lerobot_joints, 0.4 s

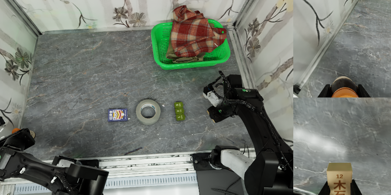R joints -6 70 44 -61 -3 -30, 190 -316 78, 4 5 -100, 40 -91 -3, 27. L joints 72 44 33 -44 29 34, 141 483 140, 60 33 -73, 47 -88 0, 40. Camera -13 -8 865, 36 -1 -93, -6 -100 -1
{"right_j1.pos": -6.3, "right_j2.pos": 70.5, "right_j3.pos": 44.0, "right_j4.pos": -60.9, "right_j5.pos": -3.1, "right_j6.pos": -30.1, "right_grip.pos": 28, "left_j1.pos": 72.4, "left_j2.pos": 44.1, "left_j3.pos": 33.4, "left_j4.pos": -44.1, "left_j5.pos": 29.0, "left_j6.pos": 33.7, "left_grip.pos": 42}

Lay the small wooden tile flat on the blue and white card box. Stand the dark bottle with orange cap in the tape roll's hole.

{"right_j1.pos": 10.5, "right_j2.pos": 79.3, "right_j3.pos": 50.5, "right_j4.pos": -56.6, "right_j5.pos": -2.3, "right_j6.pos": -22.1, "right_grip.pos": 0, "left_j1.pos": 43.8, "left_j2.pos": 39.9, "left_j3.pos": 29.0, "left_j4.pos": -36.6, "left_j5.pos": 9.7, "left_j6.pos": 8.8, "left_grip.pos": 0}
